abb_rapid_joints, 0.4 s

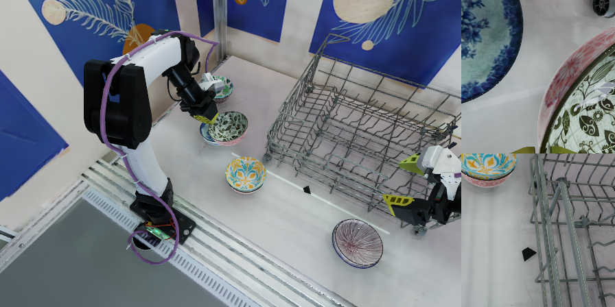R joints 3 75 73 -66 -54 -78, 260 -158 263, 18 82 -54, 97 -8 21, 76. L joints 19 92 77 -80 29 21, 274 313 157, 8 -49 -87, -1 -87 49, 4. Camera -119 -10 707, 48 31 -82, 54 -84 -1
T_ROB_R: MoveAbsJ [2.9,75.2,73.1,-65.7,-53.7,-77.5], vmax, fine, tool0;
T_ROB_R: g_MoveTo 75.8;
T_ROB_L: MoveAbsJ [19.1,91.5,76.7,-79.9,29.4,20.6], vmax, fine, tool0;
T_ROB_L: g_MoveTo 4.0;

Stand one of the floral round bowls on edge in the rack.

T_ROB_R: MoveAbsJ [4.8,61.0,63.1,-56.5,-64.4,-69.8], vmax, fine, tool0;
T_ROB_R: g_MoveTo 74.8;
T_ROB_L: MoveAbsJ [14.4,80.3,68.1,-81.3,44.1,11.5], vmax, fine, tool0;
T_ROB_L: g_MoveTo 0.0;
